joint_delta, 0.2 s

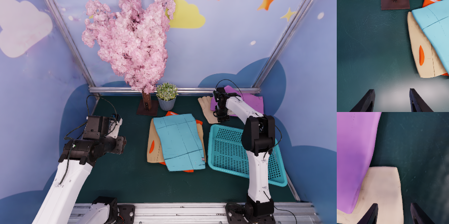R joints 8 134 116 -59 19 95, 504 -289 54, 23 -30 -93, -97 -5 -22, 48. L joints -5 57 60 -59 3 4, 250 277 213, 55 -9 -83, -16 -99 0, 51. Camera -53 66 793, 63 -1 -77, 0 -100 1

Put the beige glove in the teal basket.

R500507467546498499499 L500500500500500500501
